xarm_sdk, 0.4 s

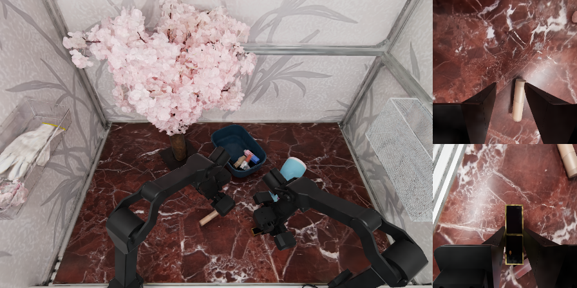R 203 -106 59, -13 35 -93, 94 34 0, 19. L 309 57 59, 7 -18 -98, -75 -66 7, 39. Camera -113 56 874, 64 -1 -77, 0 -100 1
right.set_servo_cartesian([202.6, -105.6, 58.9, -179.9, -21.8, 109.5])
right.set_gripper_position(189)
left.set_servo_cartesian([308.9, 56.9, 59.0, 176.1, -10.7, -48.2])
left.set_gripper_position(387)

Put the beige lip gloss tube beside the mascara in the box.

right.set_servo_cartesian([202.7, -105.5, 59.0, -180.0, -22.0, 109.6])
right.set_gripper_position(64)
left.set_servo_cartesian([264.8, 83.7, 49.5, 173.1, -6.6, -51.7])
left.set_gripper_position(383)
